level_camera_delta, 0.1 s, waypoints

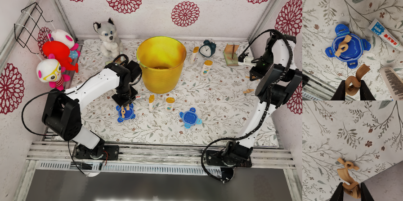R 527 772 567, 0 100 0, 66 0 75, 23. L -120 764 407, 0 100 0, 74 0 67, 20. Camera 873, -1 87 49, 100 1 0

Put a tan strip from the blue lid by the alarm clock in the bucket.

R449450526511499502488 L509449528514506494490
